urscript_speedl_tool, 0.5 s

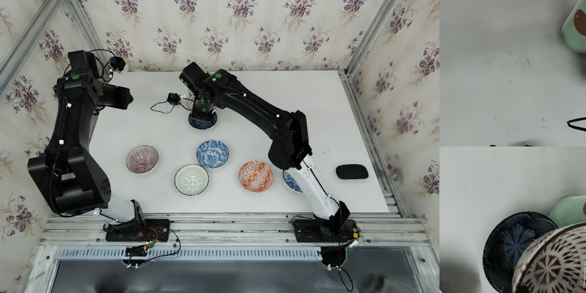R -83 681 557, -26 90 35, 18 -31 93, 4. L -313 596 555, 17 78 60, 96 0 -26, 18. Camera 818, -1 85 52, 100 1 0

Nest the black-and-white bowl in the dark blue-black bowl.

speedl(in_tool([-0.014, -0.043, 0.064, 0.02, -0.01, 0.00]), a=5) # right
rq_move(255) # right
speedl(in_tool([0.000, 0.000, 0.000, 0.00, 0.00, 0.00]), a=5) # left
rq_move(205) # left
